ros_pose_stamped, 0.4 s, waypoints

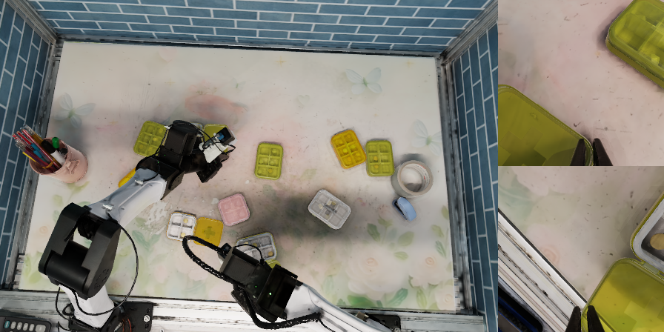R 82 -28 60, -17 25 -95, 69 -66 -30, 5. L 416 54 16, 32 -60 -73, -84 -54 7, 7. Camera 174 -27 948, 23 1 -97, 5 -100 0
right_pose: {position: {x: 0.0821, y: -0.0280, z: 0.0602}, orientation: {x: -0.911, y: -0.383, z: 0.028, w: 0.152}}
right_gripper: {position: 0.0054}
left_pose: {position: {x: 0.4160, y: 0.0539, z: 0.0162}, orientation: {x: 0.822, y: -0.435, z: 0.305, w: 0.206}}
left_gripper: {position: 0.0071}

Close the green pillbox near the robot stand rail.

right_pose: {position: {x: 0.0834, y: -0.0212, z: 0.0683}, orientation: {x: -0.931, y: -0.303, z: 0.129, w: 0.161}}
right_gripper: {position: 0.0012}
left_pose: {position: {x: 0.3808, y: 0.0765, z: 0.0253}, orientation: {x: 0.757, y: -0.525, z: 0.307, w: 0.238}}
left_gripper: {position: 0.0000}
